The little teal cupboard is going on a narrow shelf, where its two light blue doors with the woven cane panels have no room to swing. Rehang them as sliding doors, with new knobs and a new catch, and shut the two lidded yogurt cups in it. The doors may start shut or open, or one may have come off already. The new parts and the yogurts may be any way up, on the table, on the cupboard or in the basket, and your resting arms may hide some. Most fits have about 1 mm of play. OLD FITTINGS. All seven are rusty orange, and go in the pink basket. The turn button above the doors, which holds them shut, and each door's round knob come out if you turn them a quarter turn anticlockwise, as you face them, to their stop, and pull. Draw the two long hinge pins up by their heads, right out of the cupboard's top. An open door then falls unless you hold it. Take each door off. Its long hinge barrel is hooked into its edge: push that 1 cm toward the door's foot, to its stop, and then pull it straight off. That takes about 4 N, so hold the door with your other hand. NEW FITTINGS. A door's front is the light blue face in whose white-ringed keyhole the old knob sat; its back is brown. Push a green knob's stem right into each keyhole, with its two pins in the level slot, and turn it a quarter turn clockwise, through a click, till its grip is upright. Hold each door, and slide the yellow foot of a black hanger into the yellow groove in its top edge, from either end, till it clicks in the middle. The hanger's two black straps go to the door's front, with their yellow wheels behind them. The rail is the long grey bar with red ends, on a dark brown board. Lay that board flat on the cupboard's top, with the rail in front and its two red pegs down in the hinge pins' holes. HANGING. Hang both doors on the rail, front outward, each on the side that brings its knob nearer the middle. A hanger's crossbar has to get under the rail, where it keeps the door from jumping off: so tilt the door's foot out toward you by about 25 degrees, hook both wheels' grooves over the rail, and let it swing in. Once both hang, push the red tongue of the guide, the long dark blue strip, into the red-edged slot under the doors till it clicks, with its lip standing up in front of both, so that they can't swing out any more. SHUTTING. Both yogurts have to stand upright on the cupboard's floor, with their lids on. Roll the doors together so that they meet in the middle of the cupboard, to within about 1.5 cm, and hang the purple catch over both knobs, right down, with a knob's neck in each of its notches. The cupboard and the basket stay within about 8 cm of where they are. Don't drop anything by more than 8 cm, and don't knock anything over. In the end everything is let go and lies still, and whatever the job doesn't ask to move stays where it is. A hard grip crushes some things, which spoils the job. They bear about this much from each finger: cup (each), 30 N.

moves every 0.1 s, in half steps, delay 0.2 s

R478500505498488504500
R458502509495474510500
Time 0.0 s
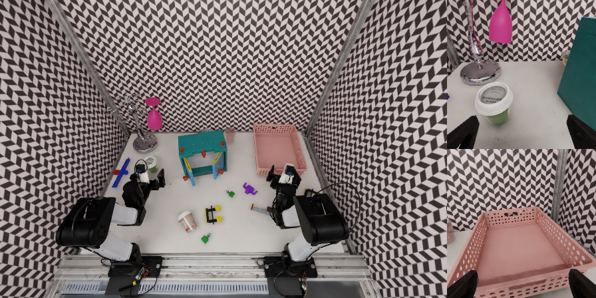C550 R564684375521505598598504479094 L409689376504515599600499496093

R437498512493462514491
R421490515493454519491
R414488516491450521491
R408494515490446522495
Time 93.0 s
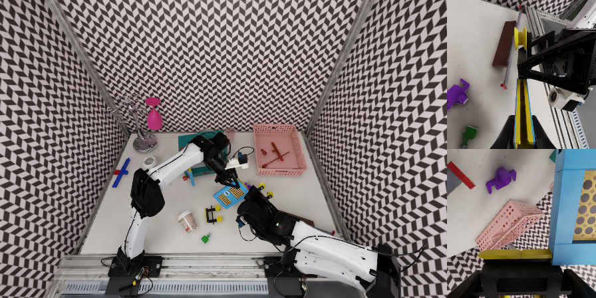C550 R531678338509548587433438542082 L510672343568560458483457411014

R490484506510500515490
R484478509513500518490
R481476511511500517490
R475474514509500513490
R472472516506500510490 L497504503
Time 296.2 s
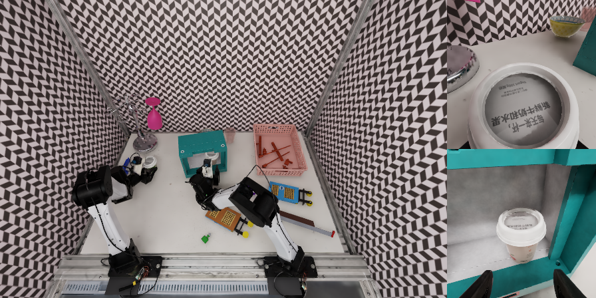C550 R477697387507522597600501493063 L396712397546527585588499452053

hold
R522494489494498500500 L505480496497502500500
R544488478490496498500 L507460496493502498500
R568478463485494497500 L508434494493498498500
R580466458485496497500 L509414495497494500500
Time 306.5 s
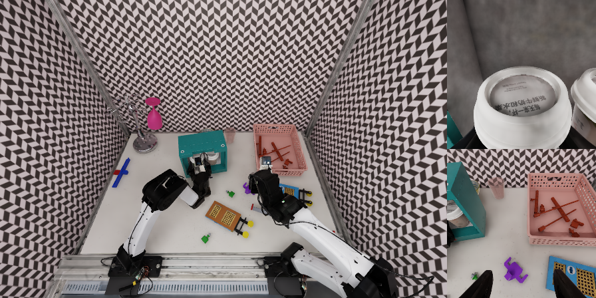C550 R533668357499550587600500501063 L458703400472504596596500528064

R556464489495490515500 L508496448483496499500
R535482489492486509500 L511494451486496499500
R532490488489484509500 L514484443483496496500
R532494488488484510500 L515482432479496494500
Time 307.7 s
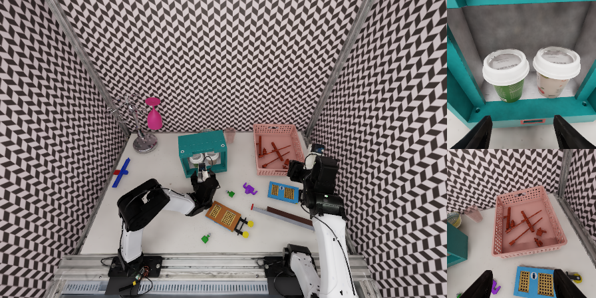C550 R569650357504548588597518486063 L469698379486525596599502514064

R496504498494486508500 L551492467490532495500
R477512498494484505500 L561494461488540495500
R475514498494486505500 L572492452486548496500
R480512498495488504500 L579490451485552497500
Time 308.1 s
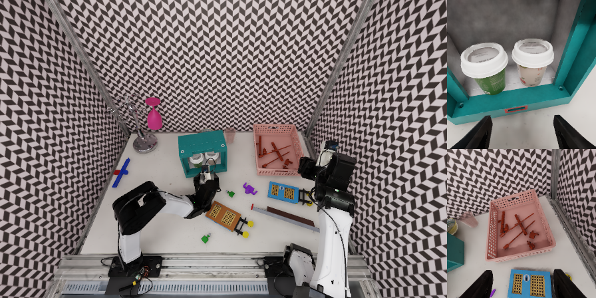C550 R576646357505548588597520484063 L475698375500530595600500500064

R480512498495490504500 L580488452485554497500
R482512500495490504500 L579492454483554499500
R486510499497492503500 L578494452483556499500
R492508499497496503500 L579494451482556497500
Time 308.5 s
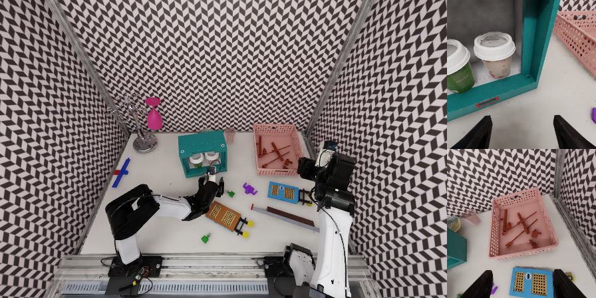C550 R575647357502549587597521486063 L485697370523537590597497477064

R494506500 L580490452482558497500
R497504500 L582486454483558496500
L584480457485558495500
L581478457486556493500
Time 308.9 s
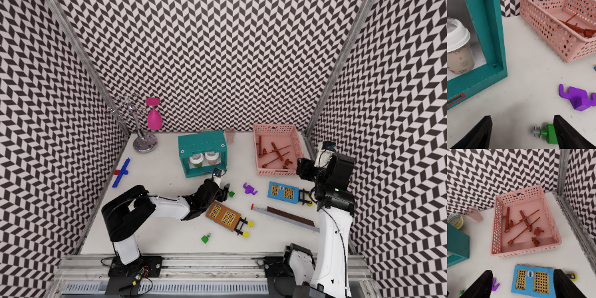C550 R574648357500550587597522488063 L494700364544546577588493453064

L580478458486556493500
L576484459485556495500
L573490462483556496505
L571500460482556497505
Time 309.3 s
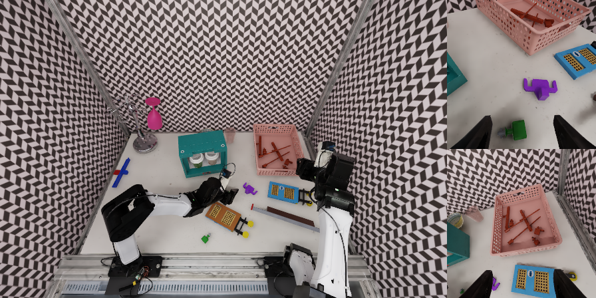C550 R574648357500550587597522488063 L505698358564549559573487433064

L569514457479556500500
L566518454480556501500
L563518454480558501500
L563514454480558498500
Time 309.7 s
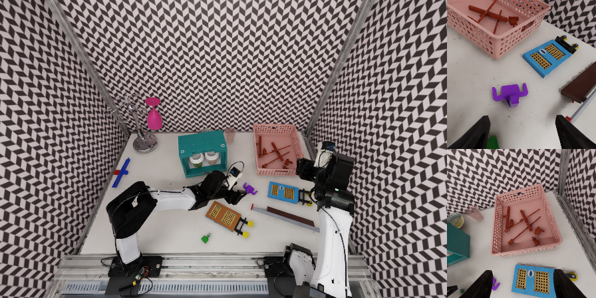C550 R573648357499550587597522488063 L516696354578551537553479418069

L563514454480558498500
L561516451479558500500
L558518448479558500500
L555518445477558501500
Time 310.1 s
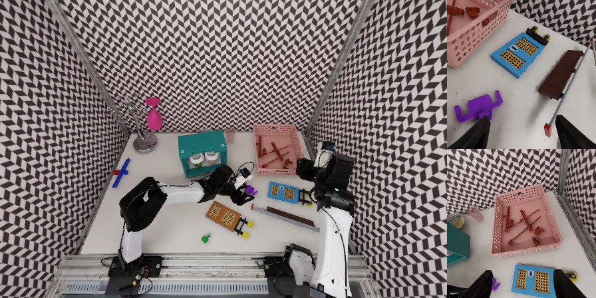C550 R573648357499550587597522488063 L526697349585552511530472409069

L551522443477558501500
L550524442476558502500
L545528438474556504500
L536528440474552504500
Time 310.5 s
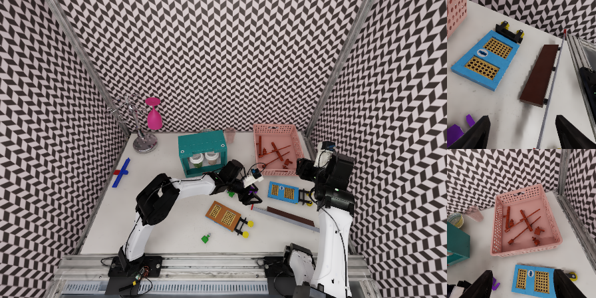C550 R573648357499550587597522488063 L536698345585550486505464407069

L523526441475544505500
L520522446480536504500
L518516453484530503500
L520512462487524500500
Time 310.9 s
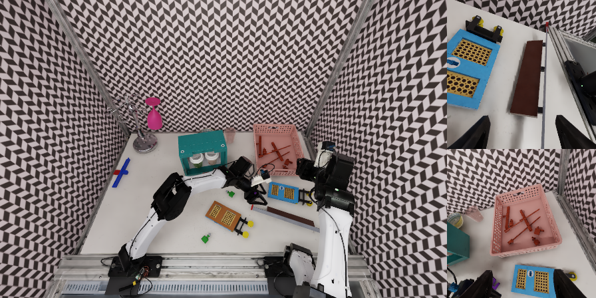C550 R574648357500550587597522488063 L542700343580548465487458410069

L517512467490520501500
L517514470490518501500
L518512472490518501500
L518512472490516501500
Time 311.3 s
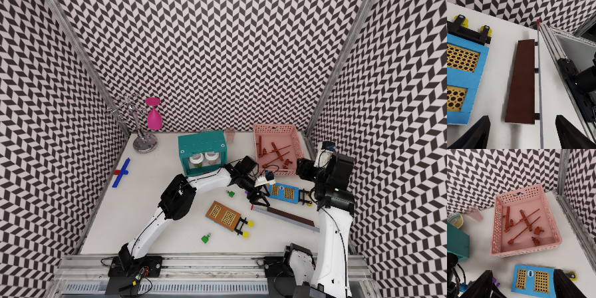C550 R574648357500550587597522488063 L545701341578547457479456413069

L514512470490514501500
L505514469488512502500
L504512471490510503500
L504512473491510502500
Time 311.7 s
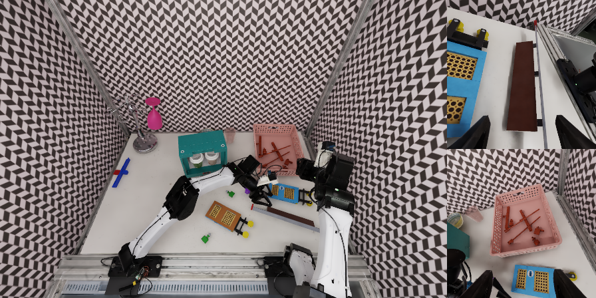C550 R574648357500550587597522488063 L548701341576546454475456414069

L503510476491508502500
L503510476491508502500
L502512477493506501500
L501508483496504501500
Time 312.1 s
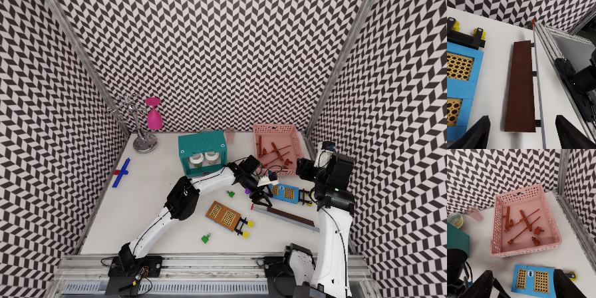C550 R574648357500550587597522488063 L548701340575545452473455415069

L501502492
hold
L497502503
L497504503
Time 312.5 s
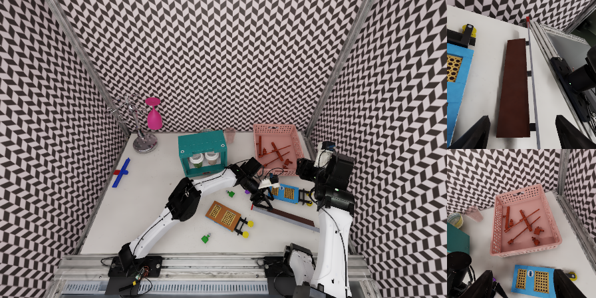C550 R574648357500550587597522488063 L549702337574544449471453417069

L497504503
L497504503
L498502504
hold
L498498504
L500498503
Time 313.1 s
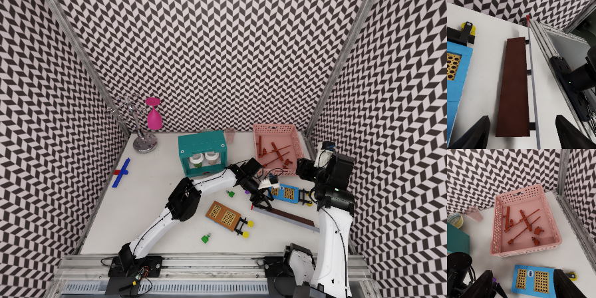C550 R574648357500550587597522488063 L548703337574544449471452417069

hold
L501496502
L500496503
L510502497
L521506490500500497500
L528516484
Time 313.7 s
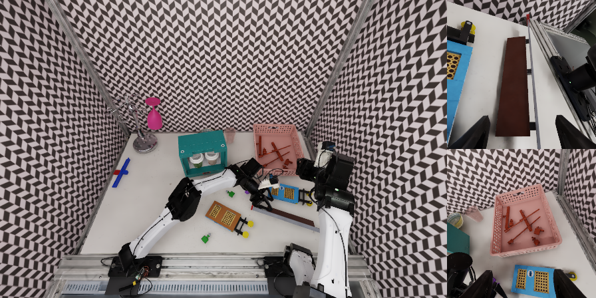C550 R574648357500550587597522488063 L548703337574544449471452417069

L533524477499502498500
L536534472
L538536473
L531528481
